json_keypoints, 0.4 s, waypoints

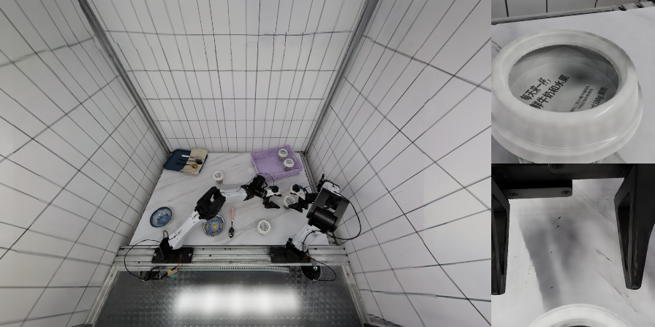R 270 -347 95, 25 74 -63, 93 -35 -4, 90. L 283 -281 47, -29 -90 -31, -95 29 4, 82. Camera -127 -78 901, 64 0 -77, 0 -100 0
{"right": {"points": [239.4, -435.2, 170.6, 218.5, -327.5, 97.2, 321.1, -366.4, 93.0]}, "left": {"points": [318.5, -172.0, 83.9, 234.8, -265.6, 48.9, 332.1, -295.6, 44.5]}}

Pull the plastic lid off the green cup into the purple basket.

{"right": {"points": [239.6, -434.4, 141.0, 218.7, -326.5, 68.0, 322.1, -363.7, 66.1]}, "left": {"points": [315.4, -213.4, 54.8, 227.9, -307.7, 33.3, 324.1, -341.3, 30.9]}}
